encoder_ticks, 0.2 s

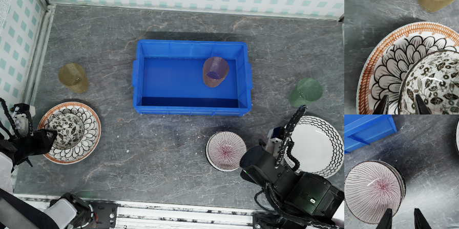R joints 52 58 49 -60 18 67, 173 -168 144, 44 6 -90, -26 -95 -19, 27. L joints 49 78 38 -35 31 34, 224 435 54, 52 -17 -84, 12 -95 27, 29. Camera 74 53 846, 29 1 -96, 7 -100 1
2634,2712,2600,1368,2258,2805,27,2606,2938,2476,1655,2397,2436,29

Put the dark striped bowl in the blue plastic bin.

2607,2716,2556,1434,2241,2769,28,2630,2919,2502,1607,2404,2467,30
